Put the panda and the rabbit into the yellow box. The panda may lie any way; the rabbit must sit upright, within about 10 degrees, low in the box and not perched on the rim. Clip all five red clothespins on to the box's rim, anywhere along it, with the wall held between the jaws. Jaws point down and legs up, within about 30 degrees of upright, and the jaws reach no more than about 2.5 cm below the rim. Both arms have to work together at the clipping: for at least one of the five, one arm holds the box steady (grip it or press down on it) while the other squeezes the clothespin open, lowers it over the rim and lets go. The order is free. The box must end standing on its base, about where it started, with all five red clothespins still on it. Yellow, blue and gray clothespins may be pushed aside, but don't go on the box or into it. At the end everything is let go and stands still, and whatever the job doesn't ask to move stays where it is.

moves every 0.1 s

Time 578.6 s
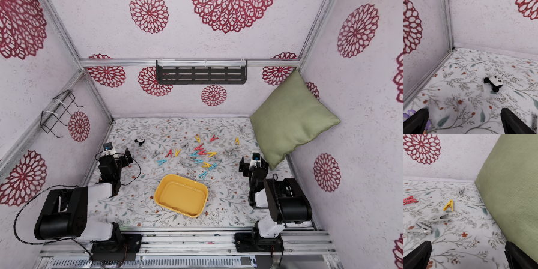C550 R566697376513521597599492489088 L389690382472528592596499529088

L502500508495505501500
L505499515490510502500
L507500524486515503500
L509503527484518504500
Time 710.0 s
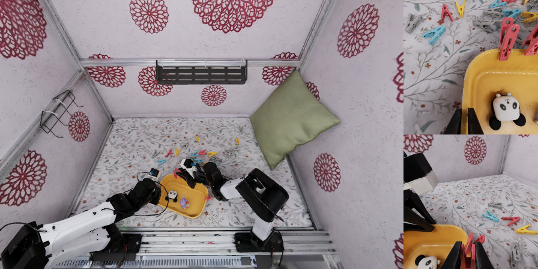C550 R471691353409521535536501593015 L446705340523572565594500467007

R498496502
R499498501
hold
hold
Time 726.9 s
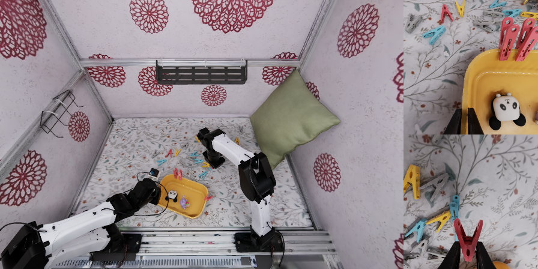C550 R517702366509599508562501422018 L446705340523572565594500467007

R499500470501469503500
R497502472501469503500
R495506477500469503500
R494508480500469503500
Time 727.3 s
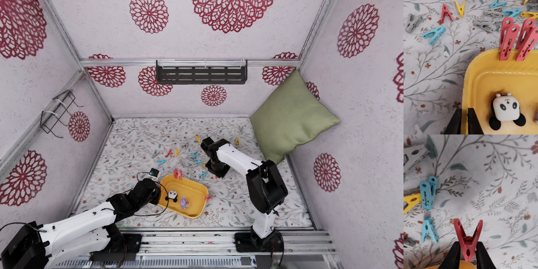C550 R520705355508599507578498438018 L446705340523572565594500467007

R490511487500468503500
R487514492500468504500
R482513502501474504500
R480512509501480505500
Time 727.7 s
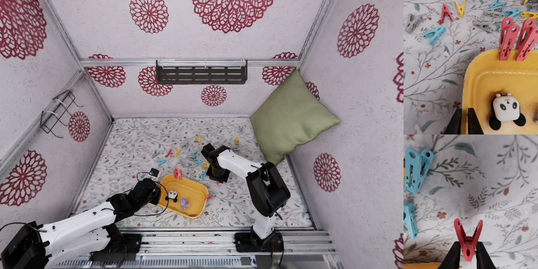C550 R521711351507600506592496462018 L446705340523572565594500467007

R480511513502485505500
R482513511500488504500
R483513509499490503500
R485509507499493503500
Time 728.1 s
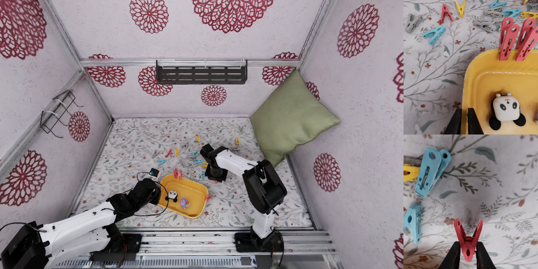C550 R519714353506600507595497469018 L446705340523572565594500467007

R486508505500494503500
R487507505500495503500
R487508504500496503500
R489509502499496503500
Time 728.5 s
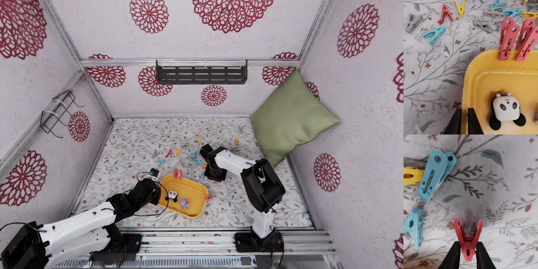C550 R518715354505600508596497471018 L446705340523572565594500467007

R489510501499496503500
R490508500499496502500
R490507500499496502500
R490506500499496502500
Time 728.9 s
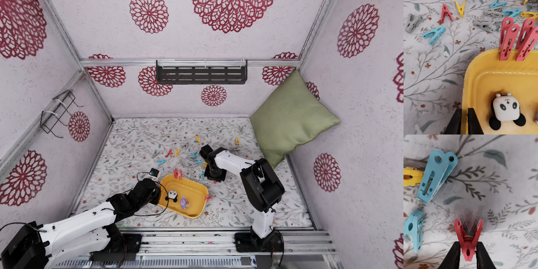C550 R518717355505600509596498471018 L446705340523572565594500467007

R491506499498496502500
R491505499498497502500
R491505499498497502500
R492504499499497502500
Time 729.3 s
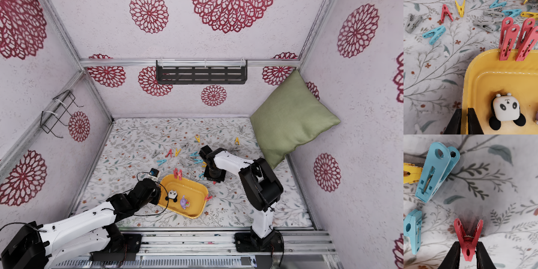C550 R517718354505600507596498472018 L446705340523572565594500467007

R493501501500498502500
R494500501
R497500501
R498500501
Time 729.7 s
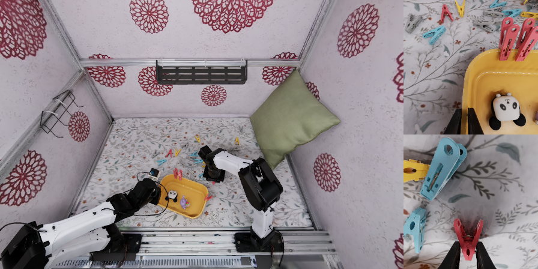C550 R516718354503600507597499474018 L446705340523572565594500467007

hold
R499499502
R499499502
hold
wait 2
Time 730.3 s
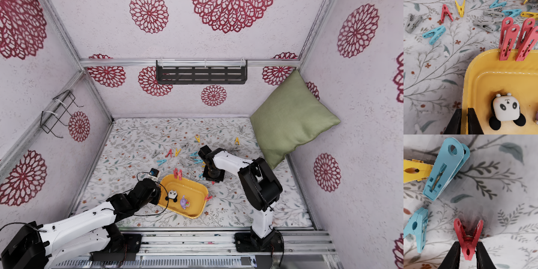C550 R515718354503600507597499474018 L446705340523572565594500467007

R500499501500500500527
R500499500500500500527
R501499501500500500515
R501498501
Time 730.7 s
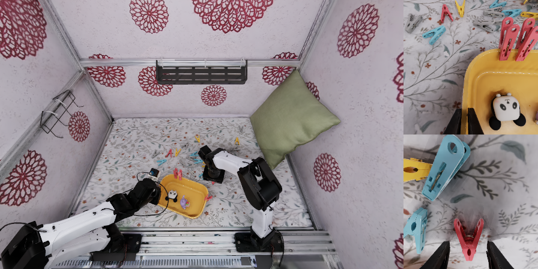C550 R515718354502600507597499474044 L446705340523572565594500467007

R501498501
R501498501
R502498505
R502498509
R502499511
R504501510
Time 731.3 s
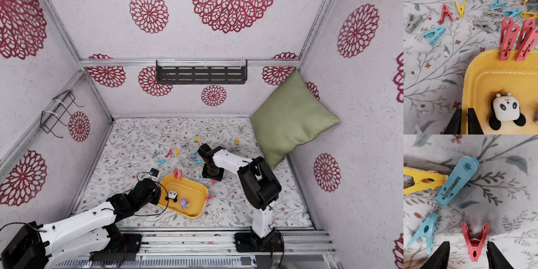C550 R514717357501600509597501475044 L446705340523572565594500467007

R506503507
R506504506
R506504506
R507505506
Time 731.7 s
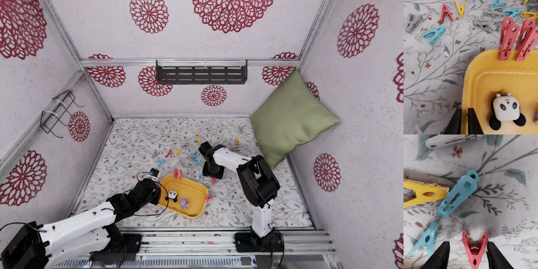C550 R515718360501600509597501475044 L446705340523572565594500467007

R506504504
R505503502
R504503500
R503502500
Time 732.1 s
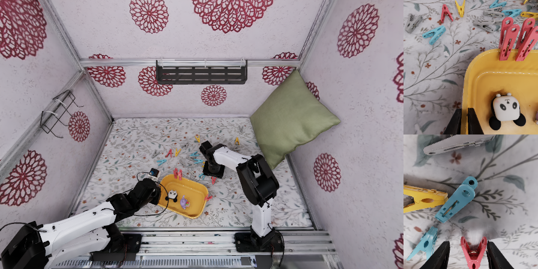C550 R515718361501600508597501475044 L446705340523572565594500467007

R503502499
R503502499
R504502499
R503502499
R502501499
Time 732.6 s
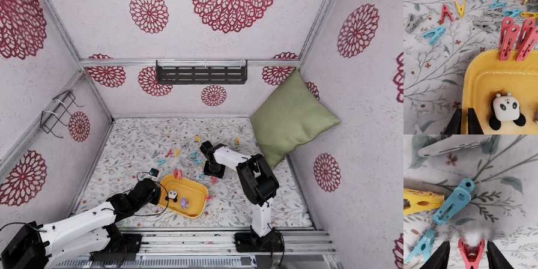C550 R516719361502600508597500475044 L446705340523572565594500467007

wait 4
R500501500
R501502500
R502504500
R503506500
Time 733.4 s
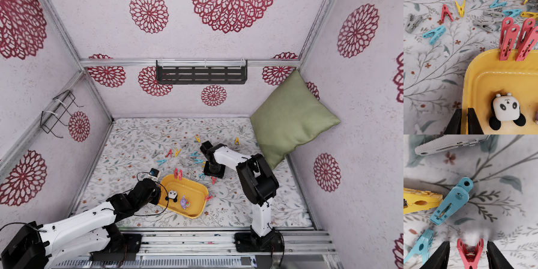C550 R517719361502600507597500475044 L446705340523572565594500467007

R503506499500500500466
R503506498500500500466
R502506497500500499483
R502506497
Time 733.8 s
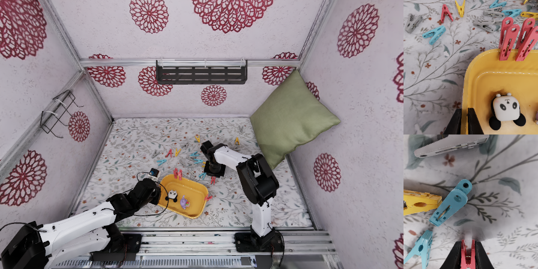C550 R517719361502600507597500475015 L446705340523572565594500467007

R502506497
R502506497
R502506497500500499506
R502506497
R502505497
R502505497
R502506497
R502505497
R502505497
R502505497
R502496497
R502487497
R498466496503497501500
R493444497508493503500
R487437498514488507500
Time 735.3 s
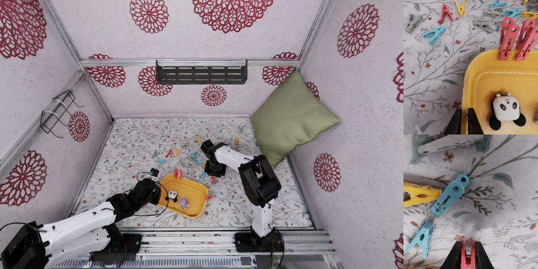C550 R517716360502600507597499476015 L446705340523572565594500467007

R481438499519485510500
R479453497520482510500
R480469494518482509500
R478477496519481509500
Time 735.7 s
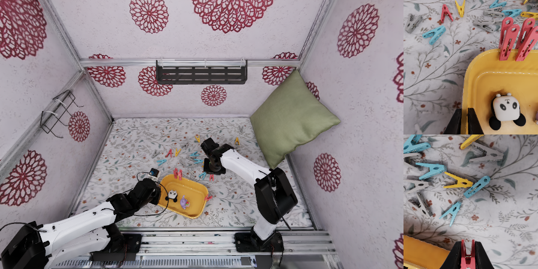C550 R513701358491597523599511492015 L446705340523572565594500467007

R475476500521481511500
R472472502523481512500
R471470504524481514500
R470470505524481514500
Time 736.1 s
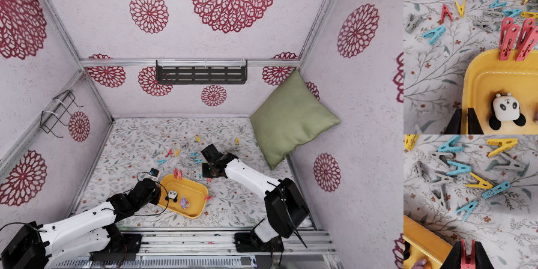C550 R508698356479591535598518512015 L446705340523572565594500467007

R470470504524481514500
R468470504524480515500
R467469503525480515500
R467468503526480516500
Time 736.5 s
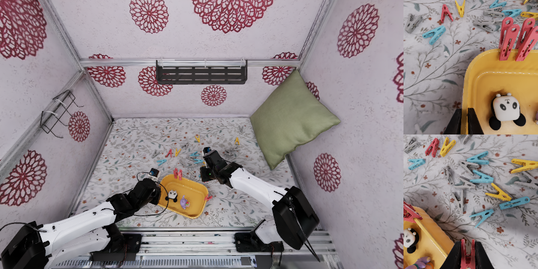C550 R502696354462581545591523535015 L446705340523572565594500467007

R467467503526480516500
R467466503526479517500
R466465502526479517500
R466465501527479517500
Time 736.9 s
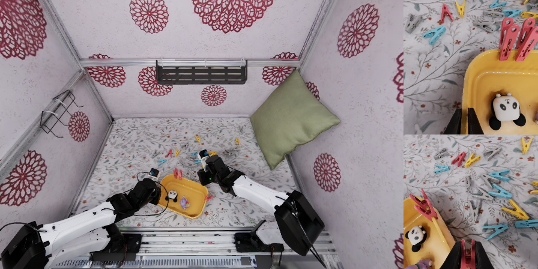C550 R497695354449570550582524551015 L446705340523572565594500467007

R466464499527479517500
R466463499528479518500
R466462498528478518500
R466465497528478518500
